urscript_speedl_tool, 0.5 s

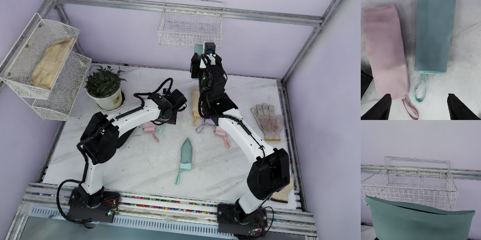R 101 589 606, -4 -2 100, 100 0 4, 53. L -59 893 512, -11 91 41, 99 14 -6, 67. Camera 991, 2 87 49, 100 -3 0

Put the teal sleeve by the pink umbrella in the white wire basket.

speedl(in_tool([0.001, -0.001, 0.000, -0.01, 0.00, 0.00]), a=5) # right
rq_move(141) # right
speedl(in_tool([0.107, -0.017, 0.077, -0.08, -0.04, -0.05]), a=5) # left
rq_move(66) # left
